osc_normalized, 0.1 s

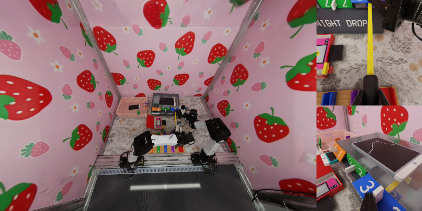R 419 -112 145, 68 73 -13, 73 -68 0, 0. L 217 -91 126, 79 -7 -60, -9 -100 0, 20. Camera -119 87 893, 63 -2 -77, -3 -100 0

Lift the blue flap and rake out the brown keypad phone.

[0.000, 0.000, 0.000, 0.000, 0.000, 0.000, 1.00, 0.071, -0.013, 0.003, -0.006, -0.004, -0.001, 1.00]
